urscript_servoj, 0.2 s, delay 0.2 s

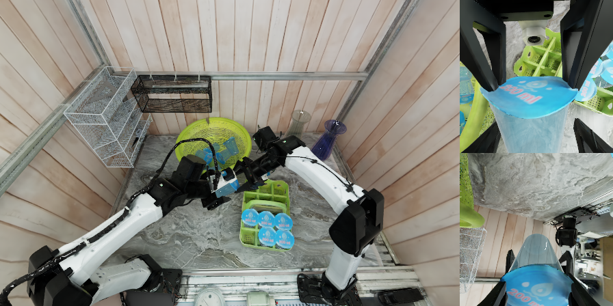R joints 33 110 103 -65 -50 104, 280 29 231, -26 76 -60, -91 -40 -12, 57. L joints -33 70 58 -32 19 30, 263 68 210, 38 -64 -67, -91 -38 -15, 75. Camera -51 28 799, 63 4 -77, 6 -100 0
servoj([0.5779, 1.9203, 1.8023, -1.1332, -0.8773, 1.8180]) # right
rq_move(101) # right
servoj([-0.5757, 1.2302, 1.0116, -0.5615, 0.3367, 0.5164]) # left
rq_move(51) # left

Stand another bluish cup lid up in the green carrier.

servoj([0.5377, 1.9359, 1.8966, -1.2890, -0.8737, 1.6904]) # right
rq_move(213) # right
servoj([-0.4738, 1.2057, 1.1891, -0.8364, 0.3469, 0.5125]) # left
rq_move(49) # left
